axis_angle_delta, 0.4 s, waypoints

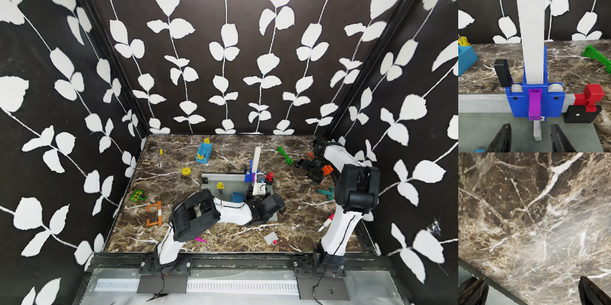R 379 -322 72, 3 17 -98, -66 -73 -15, 85. L 310 -65 121, 95 2 -32, 1 -100 -2, 37. Camera -124 59 883, 63 0 -77, 1 -100 1

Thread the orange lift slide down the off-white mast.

right position: 4.9 -7.8 1.7; rotation: -0.73 -0.35 -0.59 30.2; gripper: 8.5
left gripper: 3.8
